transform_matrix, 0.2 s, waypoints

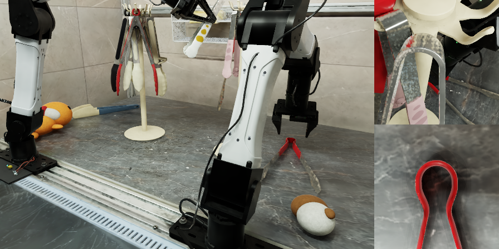R 449 -311 66, 32 5 -95, 18 -98 1, 72. L 289 -114 375, 54 -66 -53, -71 -69 13, 4. Camera -374 -458 372, 80 49 -34, 53 -85 0
right matrix: 0.930 0.182 0.320 0.449 0.177 -0.983 0.046 -0.311 0.323 0.013 -0.946 0.066; gripper: 0.072
left matrix: 0.450 -0.711 0.540 0.289 -0.302 -0.690 -0.657 -0.114 0.841 0.132 -0.525 0.375; gripper: 0.004

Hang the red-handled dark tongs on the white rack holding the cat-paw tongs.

right matrix: 0.930 0.191 0.314 0.449 0.181 -0.982 0.063 -0.311 0.320 -0.002 -0.947 0.067
left matrix: 0.383 -0.715 0.584 0.302 -0.238 -0.688 -0.686 -0.124 0.893 0.124 -0.433 0.401; gripper: 0.000
